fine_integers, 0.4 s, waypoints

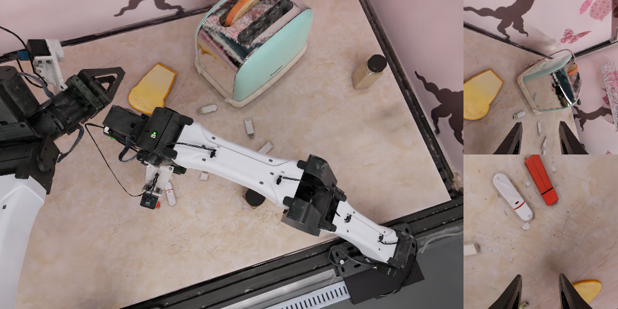R 344 99 76, 11 15 -98, 54 82 18, 40. L 483 134 231, 56 -72 -40, -20 -59 78, 37. Camera 164 7 750, 21 -8 -97, -30 -95 1
34430,9886,7579,8860,29403,2635,4035,48348,13382,23107,20691,1207,7678,3740

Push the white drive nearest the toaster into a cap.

44033,1426,7717,18790,23476,3044,4072,48339,13384,23094,20705,1193,7676,3852
